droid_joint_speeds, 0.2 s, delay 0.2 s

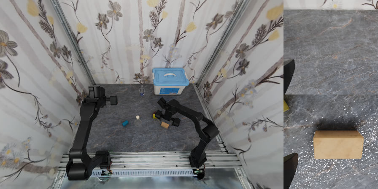R joints 32 103 74 -63 0 60, 267 -138 66, -3 -2 -100, -48 -88 3, 84. L joints 0 69 74 -45 0 0, 347 304 290, 77 0 -64, 0 -100 0, 86. Camera -121 64 894, 63 -1 -77, -1 -100 0

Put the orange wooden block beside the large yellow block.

[0.00, 0.10, -0.23, 0.33, 0.00, 0.00, 0.01, 0.00, 0.00, 0.00, 0.00, 0.00, 0.00, 0.00]
